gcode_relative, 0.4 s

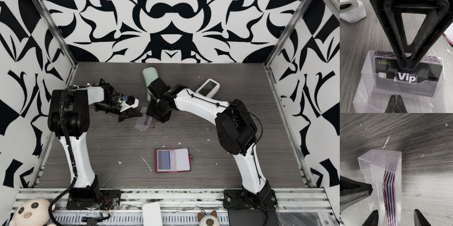R 343 89 72, 12 43 -89, -23 -86 -45, 41. L 365 152 52, -6 -89 -45, -100 7 -2, 0. Camera -93 18 839, 51 -1 -86, 0 -100 1

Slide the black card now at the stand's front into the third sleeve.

T1 G91 G1 X-0.1 Y0.0 Z0.1 A0.3 B-0.3 C0.0 S39.8
T2 G91 G1 X0.0 Y0.0 Z0.0 A0.0 B-0.3 C0.0 S0.0
